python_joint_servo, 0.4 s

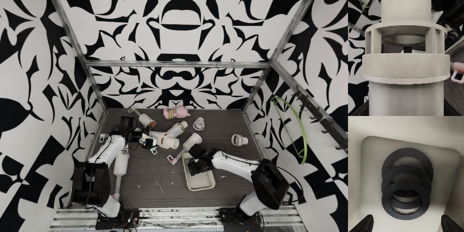R joints 42 92 54 -43 4 25, 233 -118 36, 16 4 -99, 27 -96 1, 79. L joints -6 93 67 -28 64 101, 348 116 203, 15 -92 -36, -70 15 -69, 71. Camera -91 66 900, 65 -5 -76, -3 -100 4
right.servo_j([0.725, 1.614, 0.940, -0.747, 0.075, 0.443])
right.gripper.move(0.079)
left.servo_j([-0.103, 1.629, 1.162, -0.487, 1.125, 1.761])
left.gripper.move(0.071)

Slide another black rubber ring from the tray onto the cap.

right.servo_j([0.720, 1.645, 0.908, -0.656, 0.078, 0.461])
right.gripper.move(0.080)
left.gripper.move(0.057)
